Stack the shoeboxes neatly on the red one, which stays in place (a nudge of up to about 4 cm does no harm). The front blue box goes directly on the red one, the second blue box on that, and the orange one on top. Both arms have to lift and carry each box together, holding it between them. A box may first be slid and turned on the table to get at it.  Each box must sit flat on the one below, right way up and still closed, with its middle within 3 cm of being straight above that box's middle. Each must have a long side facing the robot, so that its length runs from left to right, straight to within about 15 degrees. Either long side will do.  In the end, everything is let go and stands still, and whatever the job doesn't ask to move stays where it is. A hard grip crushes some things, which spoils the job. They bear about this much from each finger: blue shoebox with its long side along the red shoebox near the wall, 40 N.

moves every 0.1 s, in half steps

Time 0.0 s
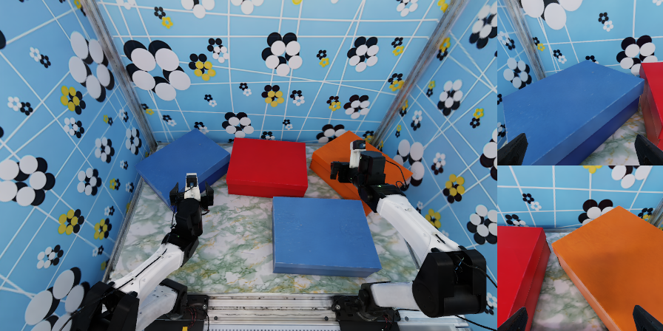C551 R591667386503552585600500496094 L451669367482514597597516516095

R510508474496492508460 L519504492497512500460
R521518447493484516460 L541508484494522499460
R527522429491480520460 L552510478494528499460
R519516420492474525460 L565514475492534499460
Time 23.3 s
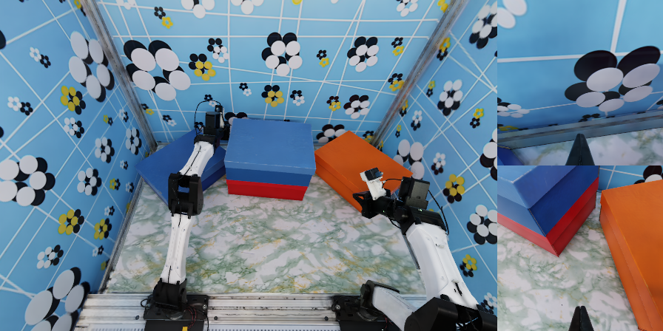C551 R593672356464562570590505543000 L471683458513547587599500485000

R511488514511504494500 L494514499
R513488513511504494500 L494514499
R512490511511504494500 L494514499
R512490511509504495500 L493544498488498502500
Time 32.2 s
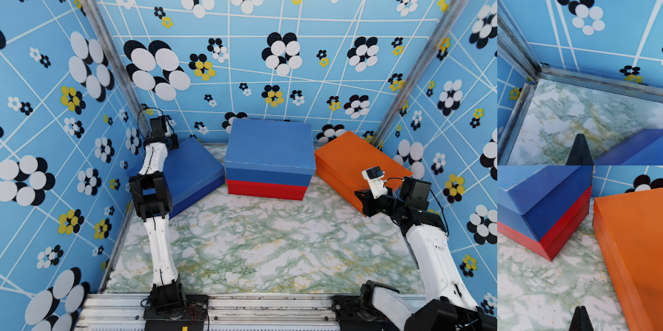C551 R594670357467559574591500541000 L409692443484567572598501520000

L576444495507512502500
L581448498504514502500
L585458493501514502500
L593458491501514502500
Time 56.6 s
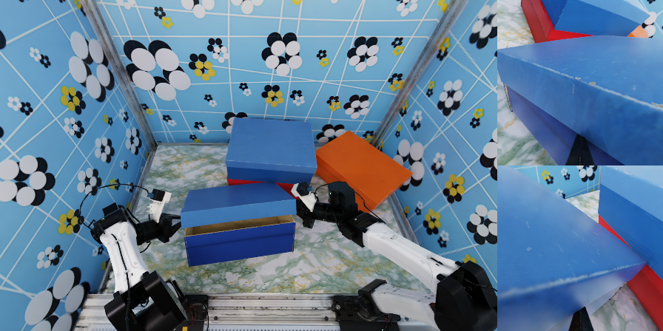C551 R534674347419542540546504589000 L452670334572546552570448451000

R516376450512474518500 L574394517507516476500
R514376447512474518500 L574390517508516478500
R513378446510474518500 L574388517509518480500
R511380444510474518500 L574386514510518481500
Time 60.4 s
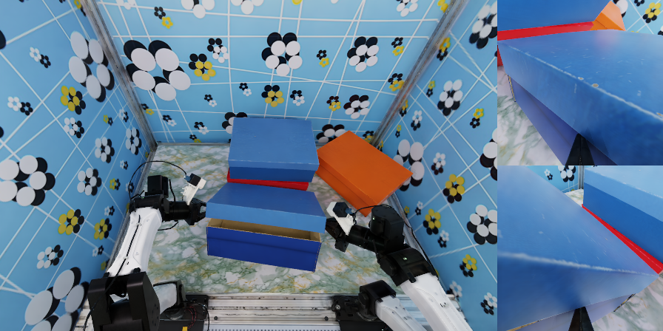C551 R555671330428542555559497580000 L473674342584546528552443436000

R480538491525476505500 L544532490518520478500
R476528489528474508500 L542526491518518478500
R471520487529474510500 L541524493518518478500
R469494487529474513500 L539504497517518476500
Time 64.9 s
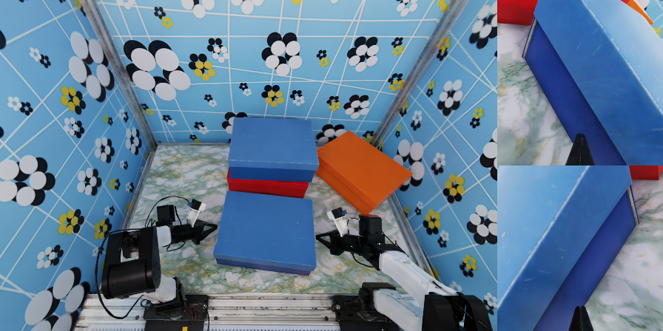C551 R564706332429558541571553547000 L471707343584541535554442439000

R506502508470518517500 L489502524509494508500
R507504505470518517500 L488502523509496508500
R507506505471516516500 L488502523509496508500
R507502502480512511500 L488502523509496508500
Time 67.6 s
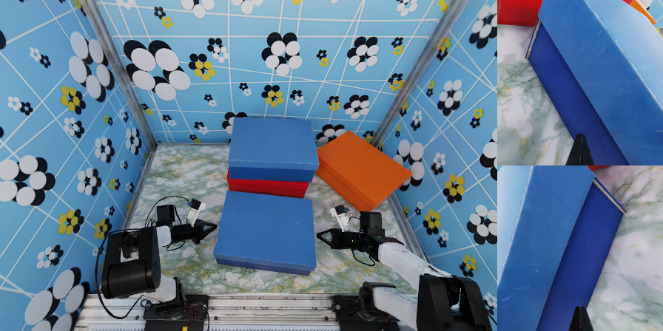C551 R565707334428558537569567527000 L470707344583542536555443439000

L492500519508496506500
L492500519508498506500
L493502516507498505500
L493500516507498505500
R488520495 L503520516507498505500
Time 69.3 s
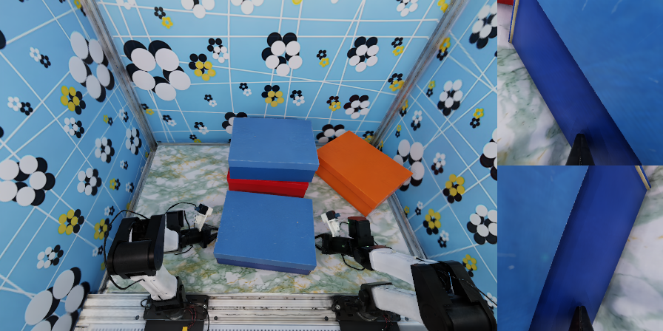C551 R558713332426557536566570527000 L476715343584541535554442439000

R473480502509488508500 L528486490505514491500
R473480502509488508500 L528486490505514491500
R474480500509488508500 L527486488505514491500
R474480500510488510500 L527486488505514491500
R474480500509488508500 L527486488505514491500
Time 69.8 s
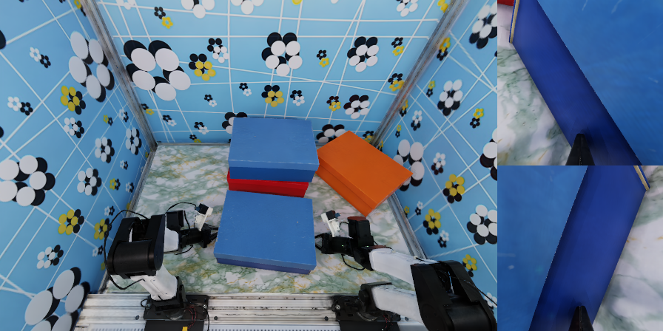C551 R558713332426557536566570527000 L476715343584541535554442439000

R474480500509488508500 L527486488505514491500
R474480500509488508500 L527486488505514491500
R474480500509488508500 L527486488505514491500
R474480500509488508500 L527486488505514491500
R470476498512486511500 L531484485504516489500
R465472498513482513500 L535482479503518487500
R465472498513482513500 L536482481503518487500
R465472498512482511500 L535482479503518487500
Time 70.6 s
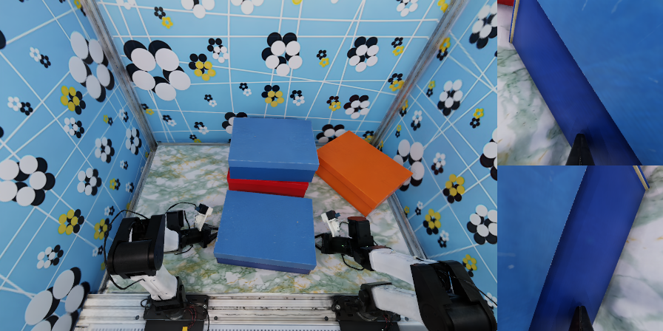C551 R558713332426556537566570527000 L476715343584541535554442439000

R468462490506482511500 L535468476501516486500
R470450483502482512500 L534454475497516484500
R470430486502482512500 L537434475497516484500
R467412494506480513500 L538420477500516482500
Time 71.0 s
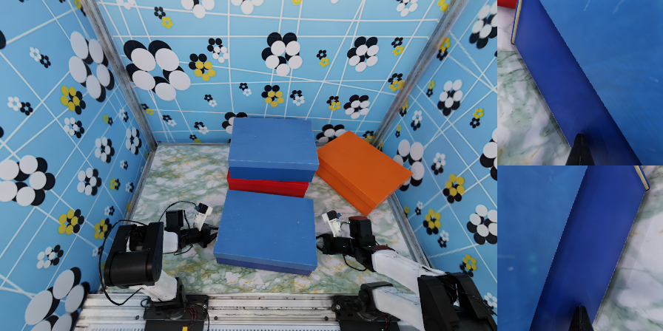C551 R558711331426558535567570525000 L476713342584542535555441440000

R466402499509480514500 L539414481500516482500
R466402497510480515500 L540410483500518482500
R468402493507480515500 L543406483500520482500
R470400491507480515500 L543404480500520482500
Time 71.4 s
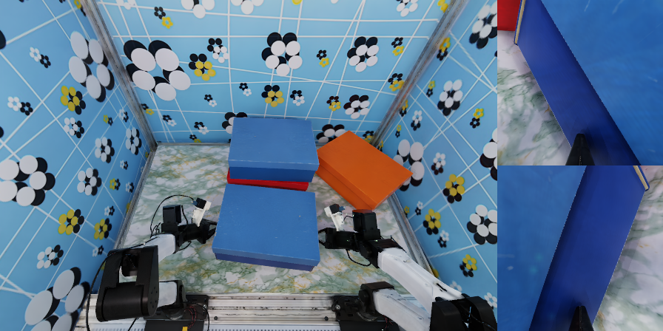C551 R558701332426557536567570525000 L476703343582542538557442441000

R472394494507480515500 L543398480500522482500
R474390493507478515500 L545394479500522482500
R474386490507478518500 L544386482502522483500
R473382489507478518500 L545384479503522485500
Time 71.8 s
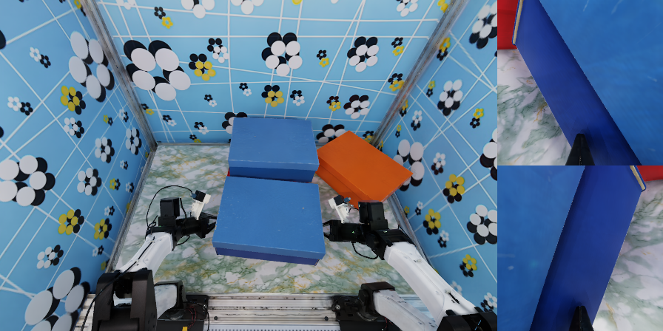C551 R559689334427559536568569525000 L477690343583541538556442441000

R470378486506476521500 L543380480503520485500
R469372484506476521500 L542378481504520486500
R469370484505476522500 L542374481504520486500
R467370485503476523500 L542370481504518486500
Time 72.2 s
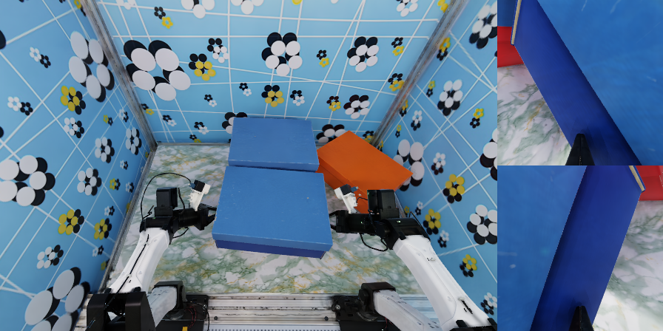C551 R560676335428559536569568526000 L478678344583541538556442441000

R467372485503476523500 L543368480504518486500
R469372484503474523500 L543366477507518486500
R468370483502474524500 L545364479507518486500
R466370481502474524500 L543362477507518486500
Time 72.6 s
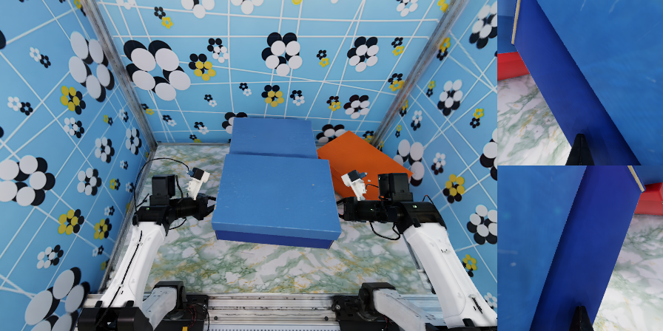C551 R562661337428559536568568526000 L480664345582542538557442442000

R466372481502474524500 L543360477510518487500
R467374478499476524500 L545362476510520487500
R467372485506476523500 L548362479511520486500
R467370494511476522500 L549360484514522486500
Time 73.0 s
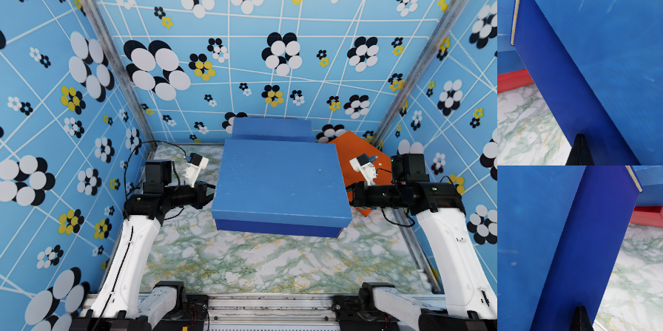C551 R563643339428559537569567528000 L481645345582541540558443441000

R463402489509474524500 L544390482514522486500
R460434483507474525500 L542422479511522486500
R458462475500474526500 L538452474509522485500
R457466476500476526500 L539456476509522485500
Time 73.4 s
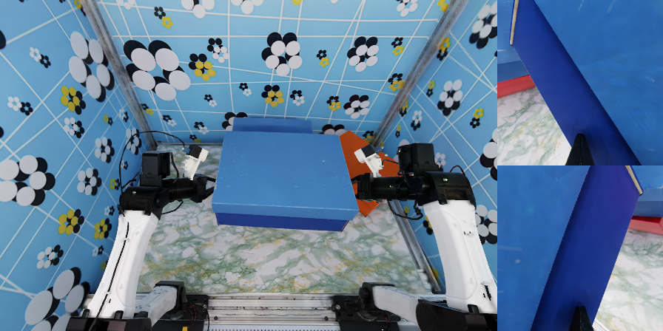C551 R564637340428558537569566529000 L482639346582541541558443442000

R455464480503476526500 L539454478513522487500
R456460481506478526500 L538452480514522486500
R458460483506478526500 L538452480514522486500
R458460483506478526500 L538450480516524485500
R458460483506478526500 L538450480516524485500
R458460483506478526500 L538450480516524485500
R458460483506478526500 L538450480516524485500
R458460483506478526500 L538450480516524485500
R456456513510476531500 L542444507519522482500
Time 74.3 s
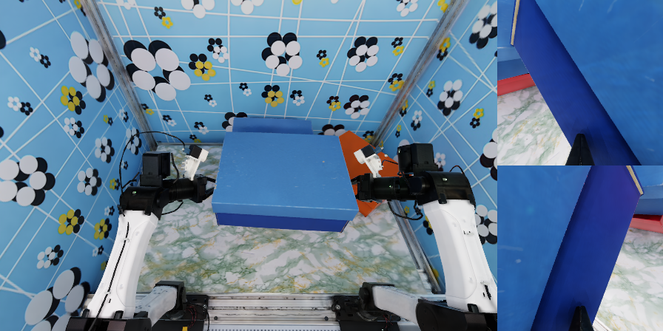C551 R564637340428559536569567529000 L482640345581542540558442443000

R453452544514476535500 L545440536522522479500
R453450556516474536500 L545434549525522477500
R450448569519478536500 L547430560526522478500
R450442572521478535500 L548422562528522477500
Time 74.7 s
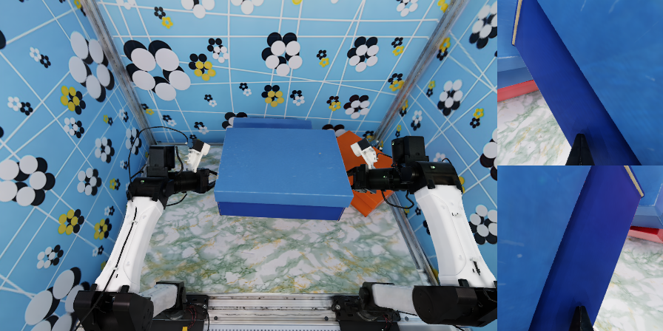C551 R565639349426557536567569528000 L482643354581542540558439446000

R449440570519480533500 L549420563529522479500
R446442573517480533500 L550426565526524478500
R444446574514480533500 L552430566523526481500
R442446568513478531500 L553428565523526481500
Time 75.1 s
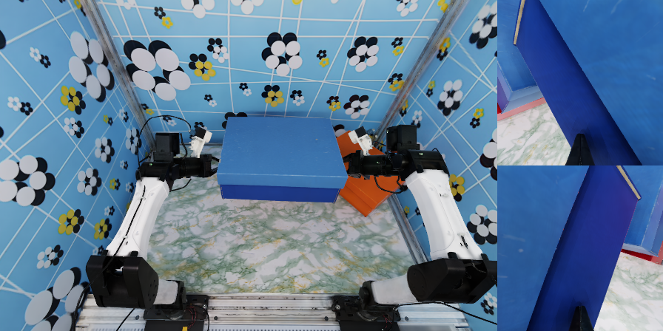C551 R565639364425553541565571527000 L483643370581541542558438447000

R440448569513478531500 L554428567524528483500
R438452569511478530500 L558430564524528483500
R435456563510478531500 L559430560524528483500
R431458564507478528500 L562434560523528481500
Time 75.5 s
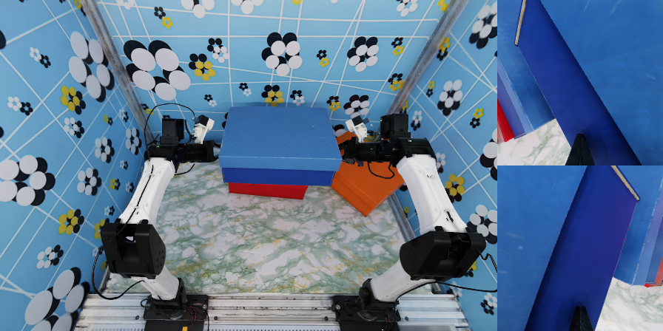C551 R566640378425550543563574525000 L483644384581541542558437448000

R428460564506476526500 L565434560522530482500
R428460554507476525500 L566432552522530482500
R425464554506474523500 L567434551522530482500
R421468552505472522500 L569440547520530484500
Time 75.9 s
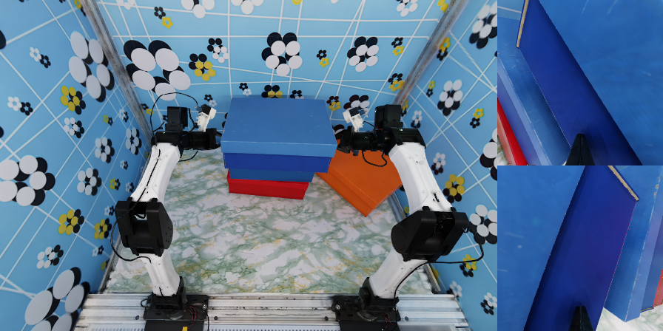C551 R566640392424547545561576523000 L484643398581540542558438447000

R421466536506472521500 L568440527520530484500
R420474532505472519500 L570444528520530484500
R417478532505472516500 L570448528520530484500
R417488544511472517500 L571458540526530484500
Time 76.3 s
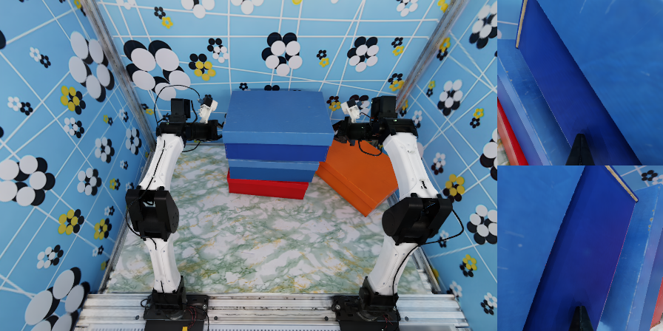C551 R566639401424546546561576523000 L484644407581540543558439446000

R416508546511470517500 L571476540526528484500
R414530531507470515500 L571494524523528484500
R414530524511472514500 L572494519526528484500
R413508507514472514500 L573470504529528484500
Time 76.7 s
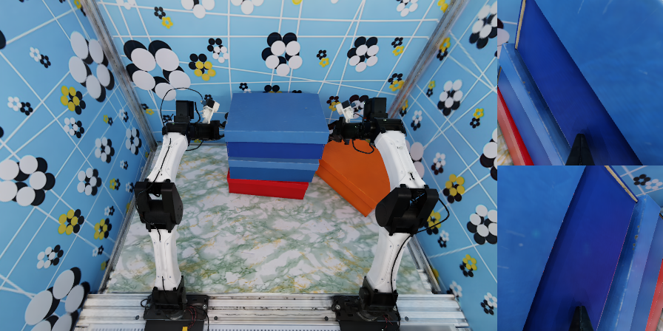C551 R567647410424546546560576522000 L484651416581540543558439447000

R412504494515472516500 L572474493529528484500
R410504488514472514500 L573482485526530484500
R411502483514470514500 L574486480521530485500
R411486477514472514500 L573474476521528485500
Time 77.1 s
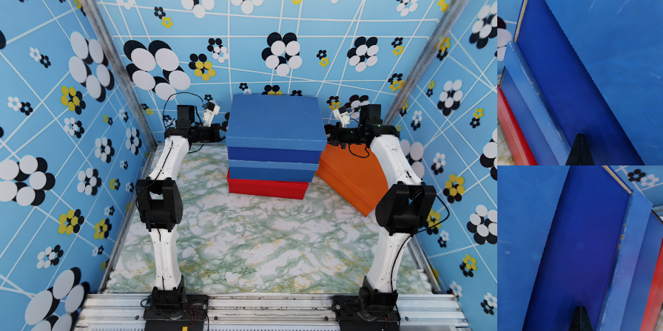C551 R567654412424546546560577523000 L484656418582538544557440444000

R413482473511472514500 L574474473520528486500
R413488470509472514500 L574480470515528487500
R412494468505472512500 L576486469511526488500
R414500467503472513500 L574492468508526491500
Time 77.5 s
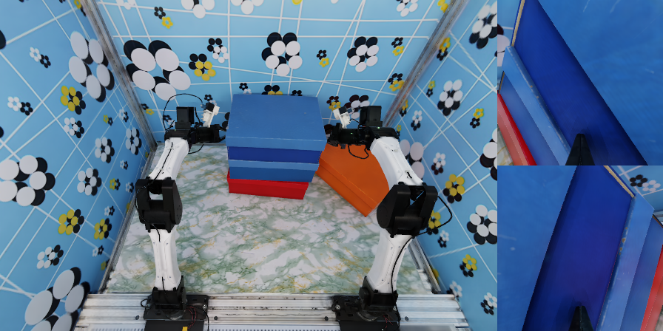C551 R567654412424544547560576526000 L484656418583535544555441441000

R414506467500472513500 L574498468505524491500
R415512466497472513500 L573502466504524492500
R415510466495472512500 L573502466504524492500
R415510466495472512500 L574502468501524492500
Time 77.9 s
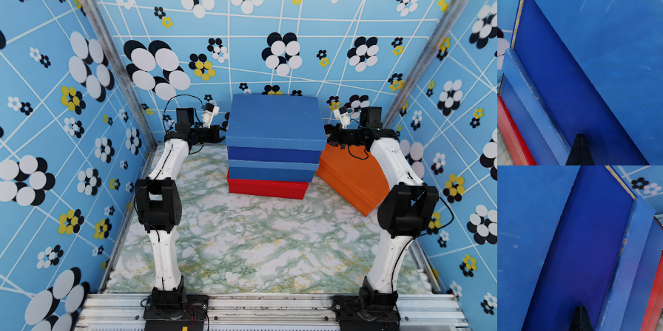C551 R567654412423543548559576528000 L484656418583533544555443440000

R415510466493472511500 L574502468499524493500
R417510465492472512500 L573502466498524491500
R417510465493474511500 L574502468498524491500
R417510465493474511500 L574502468498524491500
R417510465492472512500 L574502468498524491500
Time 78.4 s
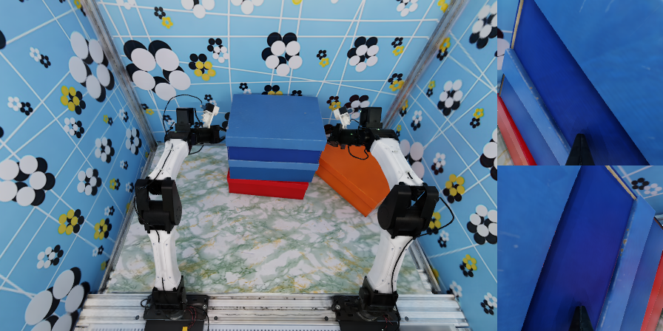C551 R567654412423542548559575528000 L484656418583533544555443439000

R417512465492472512500 L574502468498524491500
R417510465492472512500 L574502468498524491500
R417510465492472512500 L573502466498524491500
R417510465492474512500 L574502468498524491500
R417510465492472512500 L574502468498524491500
R417510465492472512500 L573502466498524491500
R446508469493478511500 L545500476498520494500
R476504473495482507500 L517500483499516496500
R481504474495484507500 L513498484499516496500
R509500482497490505500 L487496497502510496500
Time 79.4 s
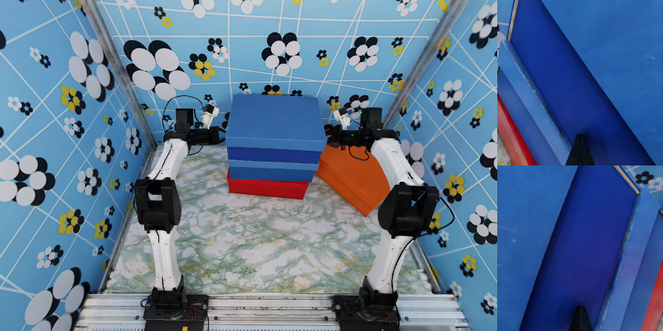C551 R566655411422542546558576529000 L484657416584534542554441440000

R539496497500498500500 L460490512506502498500
R541494503 L458490519508500501500
R552500522508508491500 L442492511512494505500
R550518536510512484500 L433496500516490513500
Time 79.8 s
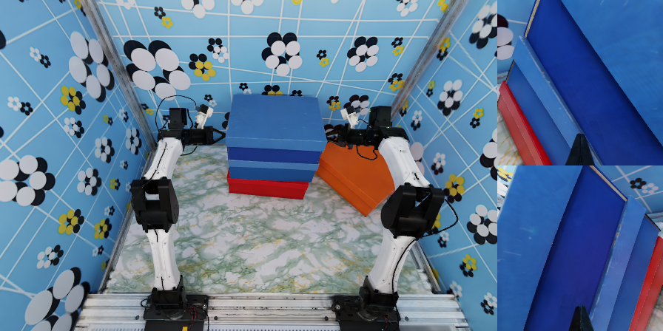C551 R573652410422541547558576529000 L477657416584535541554439442000

R539538551511514476500 L439504470518488519500
R529550564512518470500 L444500445520488525500
R520550566513518469500 L455480441526488528500
R521548570516520466500 L458466446533488530500
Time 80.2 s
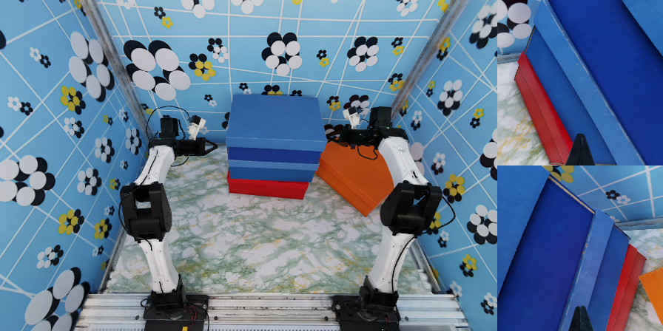C551 R578658415430548553567569526000 L470663406579542544561443445000

R515544575519518466500 L456478446532486533500
R511542576521518465500 L453494446529484533500
R509542578521518465500 L448498449529484533500
R512540578522520464500 L448494452531484534500
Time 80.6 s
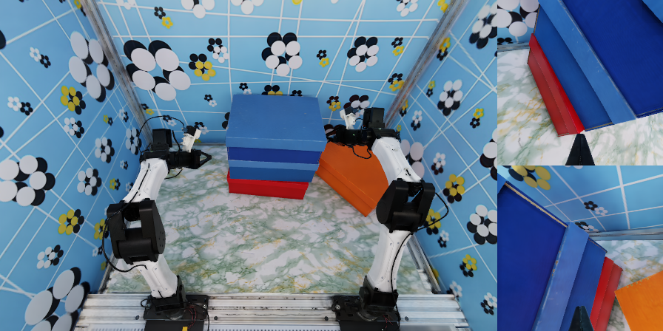C551 R579663422440553559577559525000 L465665394573548549569451446000

R513536580522520464500 L449492454531484534500
R515534581524520463500 L448490452532484536500
R515534581524520463500 L448492452530484537500
R515534578522520464500 L446494453529484536500
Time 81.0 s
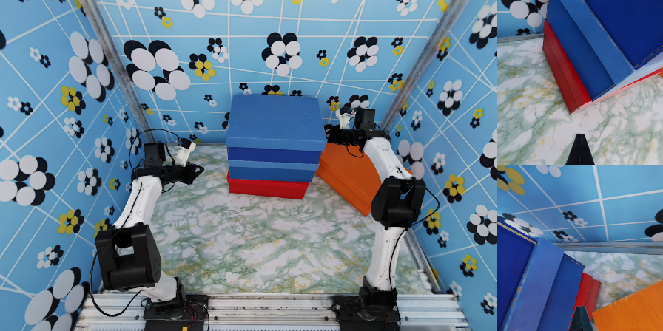C551 R581670431455558568587544521000 L459667380561555557578465448000

R515534578522520464500 L446496453528484537500
R516532580523520465500 L445500452526484535500
R515530578523520465500 L445500452525484537500
R514530577523520465500 L445500452524484535500
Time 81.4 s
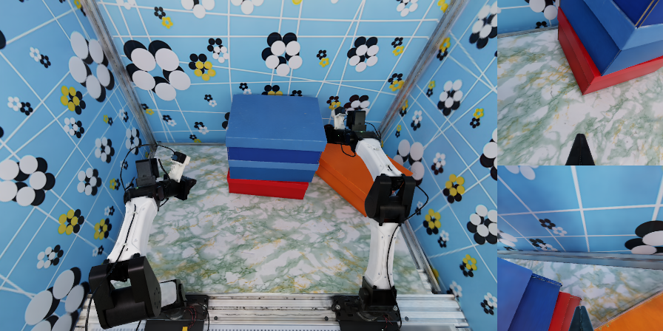C551 R583677439468559574594529517000 L452670368550558564585479452000

R513526572523520465500 L448500455522486533500
R510520566522518469500 L453502458520488530500
R510514559521516472500 L459500466517488527500
R508506548518514480500 L469496484513492523500
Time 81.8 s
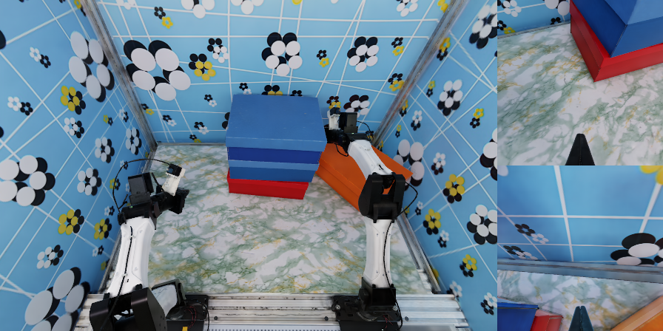C551 R584681445480559579598516512000 L448672359541560569589491455000

R508506545518512480500 L477492501511494517500
R505506545516512482500 L482490512510496512500
R504508546516512482500 L483490514509496511500
R499512542514510483500 L483490514509496508500
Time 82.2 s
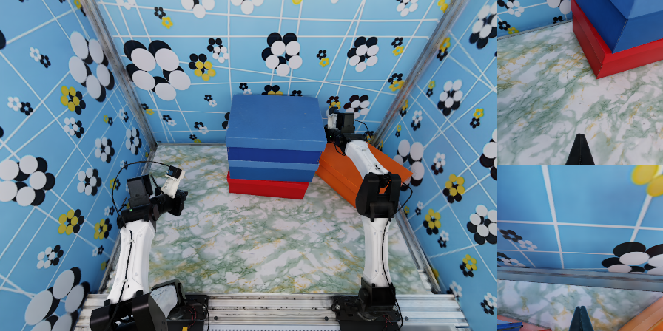C551 R586682449487557581599510510000 L447672358539560570589494455000

R498512538513510484500 L483490514509494508500
R499510537513510484500 L484490515509494508500
R501508536514510486500 L486490514509496508500
R499506534514510486500 L486488514509496508500
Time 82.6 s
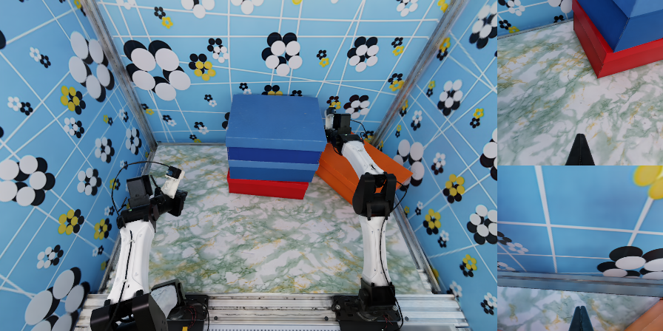C551 R586685452492556583600504507000 L446672358539560570589494456000

R498504530511508488500 L487488516509496508500
R496502527511506491500 L487488516509496508500
R494500521511504494500 L487488516509496508500
R493502516509504495500 L487488516509496508500
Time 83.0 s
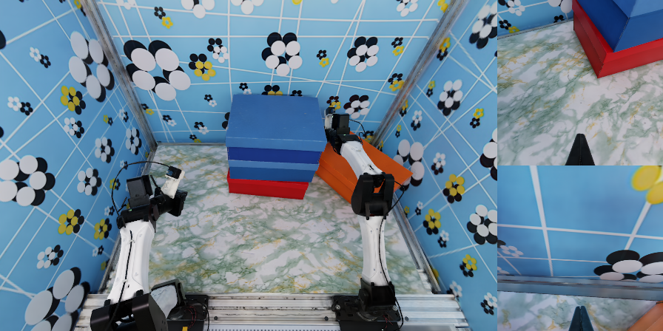C551 R587685453494554584600502506000 L446672358538560570589494456000

R493502516509504495500 L487488516509496508500
R493504516506504495500 L489488514511496507500
R494506515506504495500 L492488512509498505500
R493506514506504495500 L495490509507498502500
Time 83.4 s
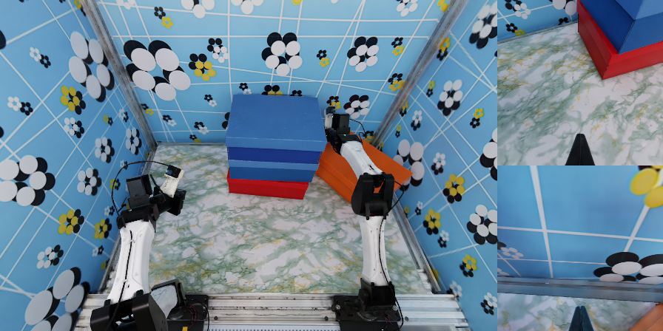C551 R587684453494554584600502506000 L445671359536560572590497457000

R493506514506504495500 L497492505
R493508514506504495500 L497494505
R491506515506504495500 L498494504
R493506514505504496500 L498494504
R491506515505504496500 L498494504
R491508515505504496500 L498494504
R493508514505504496500 L498494504
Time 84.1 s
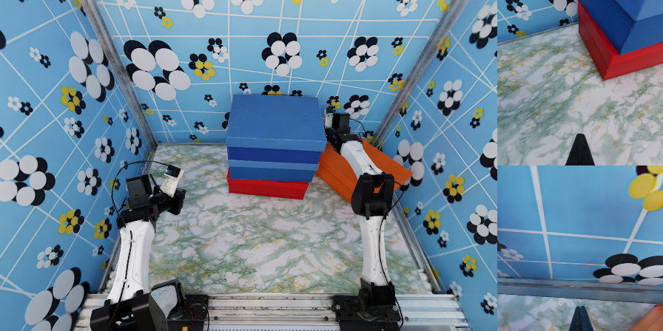C551 R587683454494553585600501506000 L445671360536559572590498457000

R492512512505504496500 L498494504
R492512512505504496500 L498496501
R492512512505504496500
R492512512505504496500
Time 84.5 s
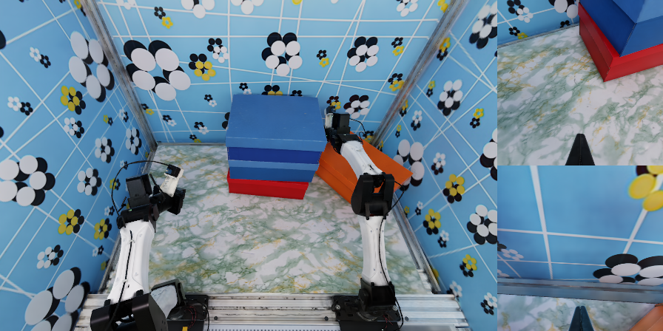C551 R587683454494553585600501506000 L445671360535559573590499457000

R492512512505504496500
R493514511
R496514508
R499510506
